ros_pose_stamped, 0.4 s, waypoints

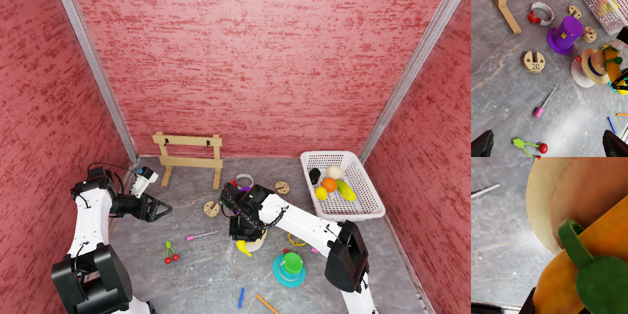R 258 44 123, 1 13 -99, -2 -99 -13, 23. L 321 311 222, 39 -66 -65, -55 -73 41, 91. Camera -97 72 888, 69 0 -72, 1 -100 2
right_pose: {position: {x: 0.2580, y: 0.0444, z: 0.1226}, orientation: {x: -0.998, y: 0.011, z: -0.003, w: 0.063}}
right_gripper: {position: 0.0227}
left_pose: {position: {x: 0.3214, y: 0.3113, z: 0.2219}, orientation: {x: 0.883, y: -0.211, z: 0.292, w: 0.302}}
left_gripper: {position: 0.0908}

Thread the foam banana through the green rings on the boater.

right_pose: {position: {x: 0.2736, y: 0.0400, z: 0.1206}, orientation: {x: -0.996, y: 0.064, z: -0.009, w: 0.062}}
right_gripper: {position: 0.0122}
left_pose: {position: {x: 0.3217, y: 0.3112, z: 0.2220}, orientation: {x: 0.882, y: -0.211, z: 0.293, w: 0.302}}
